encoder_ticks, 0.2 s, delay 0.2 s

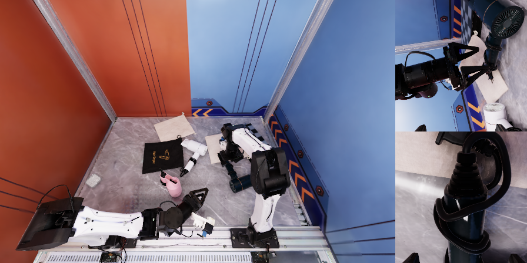R joints 12 113 87 -70 0 -7, 332 -234 66, -11 -3 -99, 32 -95 0, 73. L joints -84 85 35 35 -36 87, 138 -84 169, 67 -71 -22, -7 24 -97, 52. Camera -55 -63 793, 65 0 -76, 0 -100 -1
2190,3334,3034,1247,2050,1971,73,1088,3016,2446,2442,1636,3039,52

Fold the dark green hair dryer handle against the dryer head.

2190,3355,2960,1370,2050,1966,72,1088,3016,2446,2442,1636,3039,53
